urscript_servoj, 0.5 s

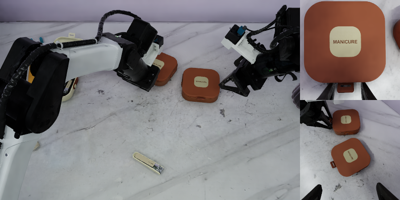R joints 0 104 72 -31 -36 -47, 416 -203 113, 35 58 -73, 83 -55 -4, 85. L joints -31 133 100 -31 -1 -1, 468 20 24, 39 -23 -89, -51 -86 0, 40. Camera -119 -3 724, 59 1 -80, 1 -100 -1
servoj([0.0061, 1.8094, 1.2492, -0.5438, -0.6217, -0.8237]) # right
rq_move(26) # right
servoj([-0.5423, 2.3242, 1.7524, -0.5356, -0.0162, -0.0110]) # left
rq_move(148) # left

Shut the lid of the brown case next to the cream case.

rq_move(29) # right
servoj([-0.5422, 2.3233, 1.7545, -0.5358, -0.0162, -0.0103]) # left
rq_move(223) # left
